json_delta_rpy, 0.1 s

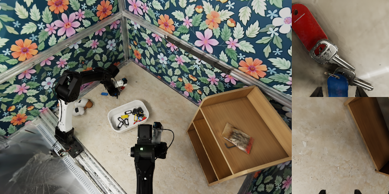R 292 -155 214, 55 -17 -82, 38 -82 43, 33. L 424 369 23, 17 -5 -98, -34 -94 -1, 35. Camera 60 -259 1010, 41 37 -83, 67 -74 0

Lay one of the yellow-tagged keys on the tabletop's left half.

{"right": {"grip": 0.37}, "left": {"position": {"x": 1.0, "y": -0.7, "z": 27.3}, "grip": 0.37}}
